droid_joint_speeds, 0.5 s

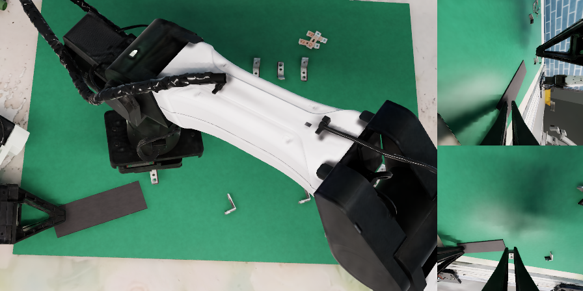R joints 50 123 98 -65 -3 41, 257 10 48, -6 3 -100, 14 -99 -4, 7. L joints -9 88 19 3 55 -15, 196 132 19, 8 -85 -52, -18 -52 83, 6. Camera 1 -3 854, 32 -8 -94, -4 -100 7

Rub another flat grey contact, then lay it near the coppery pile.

[-0.75, -0.03, -0.06, -0.02, 0.07, -0.52, 1.00, 0.01, 0.02, 0.01, 0.02, 0.04, 0.01, 0.92]
